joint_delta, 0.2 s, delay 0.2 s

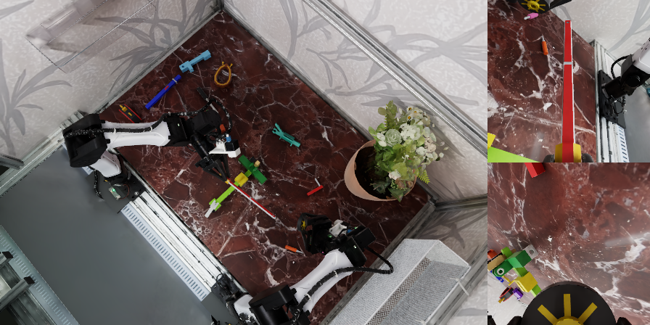R joints -12 107 81 -70 -38 23, 340 -273 113, 6 62 -78, -59 -61 -53, 59. L joints -25 93 53 -7 65 1, 259 14 162, -13 -94 -31, -75 -11 65, 16. Camera 179 -152 1166, 15 15 -98, 71 -70 0

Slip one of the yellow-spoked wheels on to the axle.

R474471462395379583459 L500500500500500500484
